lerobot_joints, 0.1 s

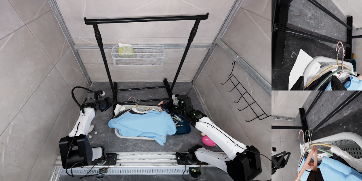R joints 25 63 45 -17 -18 63, 295 -117 218, 59 60 -54, -19 -55 -81, 3. L joints 7 75 53 -32 35 -27, 341 249 188, 56 -52 -64, 13 -71 69, 38. Camera -129 70 890, 65 0 -76, 0 -100 -1
{"right_j1.pos": 24.5, "right_j2.pos": 63.1, "right_j3.pos": 45.3, "right_j4.pos": -16.6, "right_j5.pos": -18.1, "right_j6.pos": 63.4, "right_grip.pos": 3, "left_j1.pos": 7.4, "left_j2.pos": 75.0, "left_j3.pos": 53.4, "left_j4.pos": -31.5, "left_j5.pos": 35.5, "left_j6.pos": -26.6, "left_grip.pos": 42}

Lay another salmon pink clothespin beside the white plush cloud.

{"right_j1.pos": 27.1, "right_j2.pos": 62.5, "right_j3.pos": 41.4, "right_j4.pos": -5.1, "right_j5.pos": -22.2, "right_j6.pos": 65.1, "right_grip.pos": 0, "left_j1.pos": 3.7, "left_j2.pos": 70.4, "left_j3.pos": 48.1, "left_j4.pos": -18.5, "left_j5.pos": 41.6, "left_j6.pos": -37.2, "left_grip.pos": 42}
